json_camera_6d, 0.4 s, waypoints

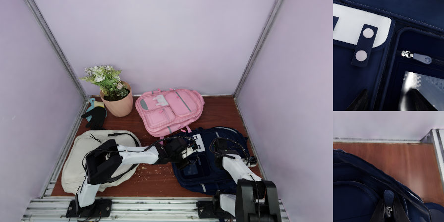R 371 305 806, 71 44 55, 3 76 -65, 9. L 111 259 862, 59 31 74, 38 71 -60, 57. Camera 876, -1 -64 -77
{"right": {"position": [0.371, 0.305, 0.806], "rotation": [0.701, -0.479, -0.529, 0.033, 0.763, -0.646], "gripper": 0.009}, "left": {"position": [0.111, 0.259, 0.862], "rotation": [0.711, -0.634, -0.304, 0.377, 0.709, -0.596], "gripper": 0.057}}

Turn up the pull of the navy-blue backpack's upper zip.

{"right": {"position": [0.397, 0.292, 0.808], "rotation": [0.569, -0.631, -0.528, 0.240, 0.741, -0.627], "gripper": 0.000}, "left": {"position": [0.096, 0.283, 0.876], "rotation": [0.762, -0.602, -0.239, 0.372, 0.709, -0.600], "gripper": 0.056}}
